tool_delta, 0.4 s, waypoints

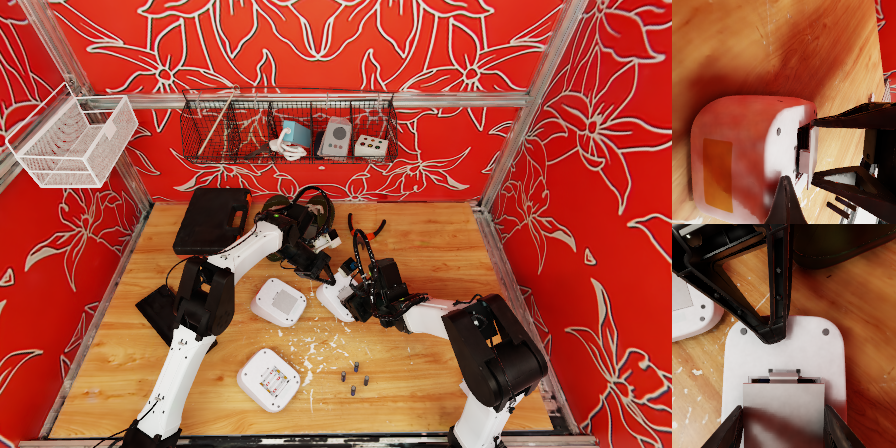R 43 821 477, -51 69 51, 70 0 71, 53. L -10 808 516, 68 69 -22, 54 -69 -49, 0. Camera 873, 0 75 67, 100 0 0

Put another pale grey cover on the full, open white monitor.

R497500502500499501459 L492481508507497497500
